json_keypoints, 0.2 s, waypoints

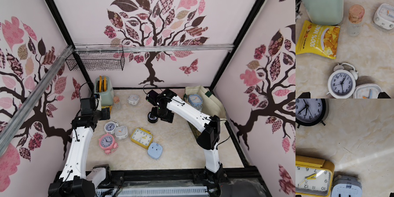R 290 -32 195, 11 -4 -99, -32 -95 0, 90. L 317 333 250, 69 4 -72, 6 -100 0, 70. Camera -116 60 891, 64 -1 -77, -2 -100 -1
{"right": {"points": [276.5, -27.0, 314.3, 307.3, 20.3, 195.0, 272.2, -83.9, 195.2]}, "left": {"points": [234.7, 327.3, 336.9, 320.1, 287.8, 250.0, 314.5, 377.2, 250.0]}}

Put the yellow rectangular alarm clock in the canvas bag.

{"right": {"points": [270.4, 3.8, 296.2, 300.1, 52.1, 177.0, 260.6, -50.8, 176.4]}, "left": {"points": [234.7, 327.2, 337.0, 320.1, 287.3, 250.1, 314.5, 377.4, 250.1]}}
